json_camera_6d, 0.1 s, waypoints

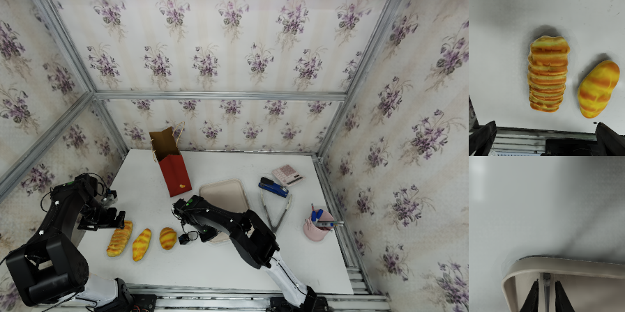R -93 327 853, 23 58 78, -40 -67 62, 17. L -478 272 766, 0 70 71, 100 -2 2, 94. Camera 873, 1 -68 -73
{"right": {"position": [-0.093, 0.327, 0.853], "rotation": [-0.886, 0.456, -0.085, -0.405, -0.671, 0.621], "gripper": 0.017}, "left": {"position": [-0.478, 0.272, 0.766], "rotation": [-0.032, -0.713, 0.700, 0.999, -0.022, 0.024], "gripper": 0.094}}

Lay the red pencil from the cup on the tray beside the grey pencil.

{"right": {"position": [-0.092, 0.324, 0.850], "rotation": [-0.886, 0.453, -0.100, -0.410, -0.664, 0.625], "gripper": 0.016}, "left": {"position": [-0.478, 0.268, 0.761], "rotation": [-0.042, -0.713, 0.700, 0.999, -0.025, 0.034], "gripper": 0.095}}
